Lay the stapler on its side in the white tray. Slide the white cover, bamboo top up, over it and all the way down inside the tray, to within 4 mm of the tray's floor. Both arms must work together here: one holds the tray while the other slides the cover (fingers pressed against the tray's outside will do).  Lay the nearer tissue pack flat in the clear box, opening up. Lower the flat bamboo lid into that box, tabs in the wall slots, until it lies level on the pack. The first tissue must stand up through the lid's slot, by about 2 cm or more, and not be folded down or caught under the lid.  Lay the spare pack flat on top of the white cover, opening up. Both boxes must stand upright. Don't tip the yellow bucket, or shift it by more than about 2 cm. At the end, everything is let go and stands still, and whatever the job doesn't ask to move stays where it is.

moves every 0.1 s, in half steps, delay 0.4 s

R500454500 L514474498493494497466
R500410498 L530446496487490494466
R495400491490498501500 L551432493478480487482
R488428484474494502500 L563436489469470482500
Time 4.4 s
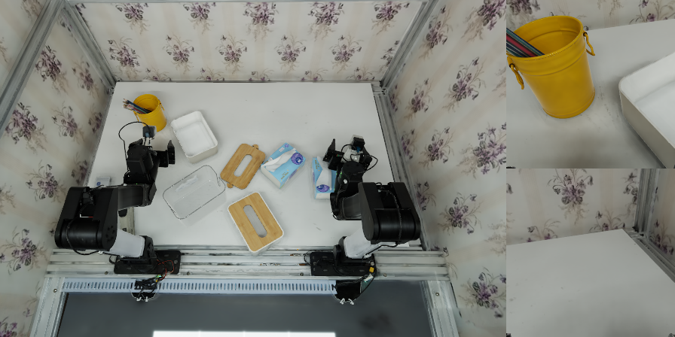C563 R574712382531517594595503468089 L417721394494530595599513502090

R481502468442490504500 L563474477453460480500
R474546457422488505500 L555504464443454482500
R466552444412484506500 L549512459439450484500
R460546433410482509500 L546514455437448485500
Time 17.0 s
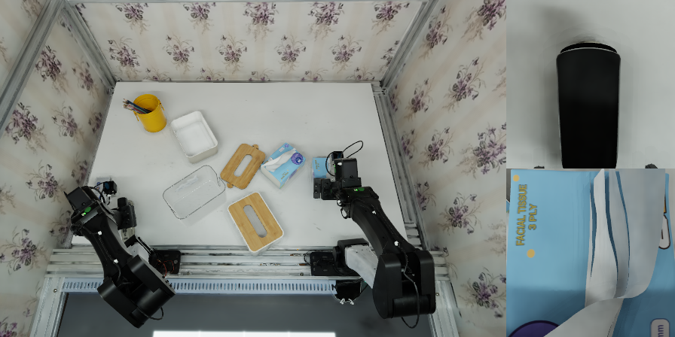C563 R559730350506586550600495497089 L396737326489592537597501524056

hold
R500502500500500500460 L500500500500502500460
R500500500500500500460 L500500500500502500460
R500500500500500500460 L500500500500500500463
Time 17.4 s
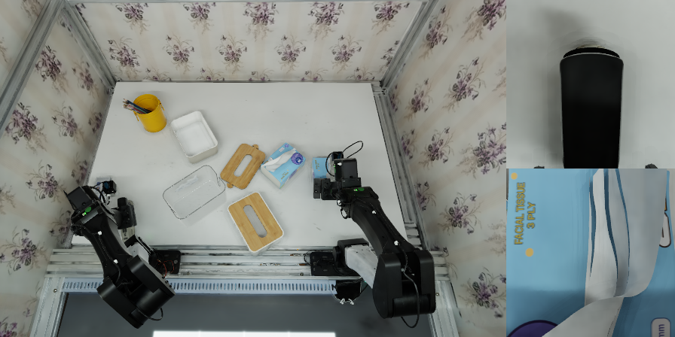C563 R559730350506586550600495497089 L396737326489592537597502525056

R500500500500498500460 L502500500500502500475
R500500500500498500460 L500500500500502500475
R500500500500498500460 L502500500500500498475
R498466498 L500460502
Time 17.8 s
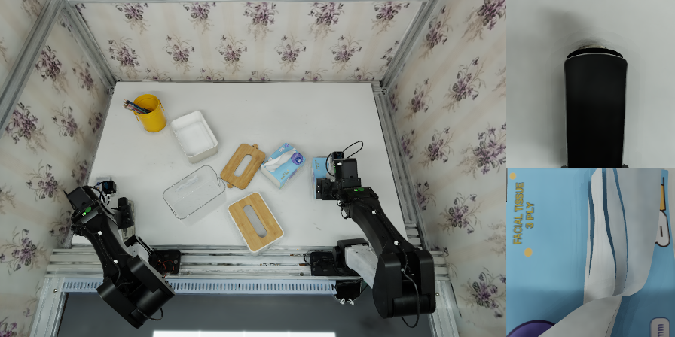C563 R559730350506586550600495496073 L396737326489592537597502525026

R495432497 L501420506
R484396488502484498490 L500390540503498495490
R473370482506472497490 L497378577511494494490
R450368463507450495490 L506404616514486488490
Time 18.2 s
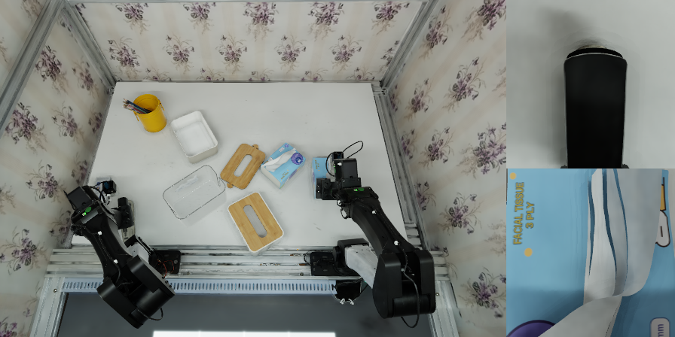C563 R559730350506586550600495496073 L396737326489592537597501525026

R433378443505432491490 L511428638516478482490
R420392435503420490490 L522444656519472479490
R414398437503416490490 L526444672525468478490
R408410452501414490490 L543444678529468480490
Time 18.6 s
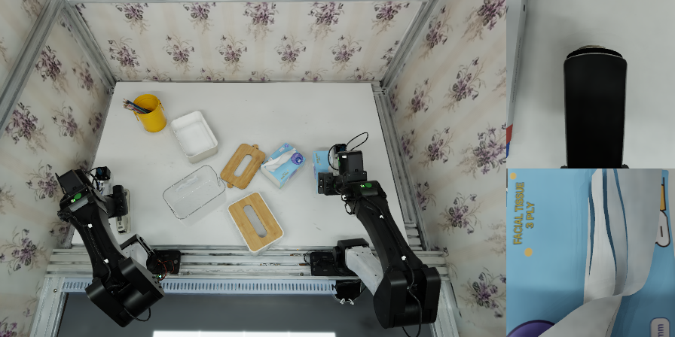C563 R556713349502584554600494505073 L397721336493592539597498522026

R406418465501412490490 L556448678529470478490
R400430482498412488490 L573456671527472476490
R396444495496412488490 L584462666526472472490
R391452497499412492490 L601468653524474472490
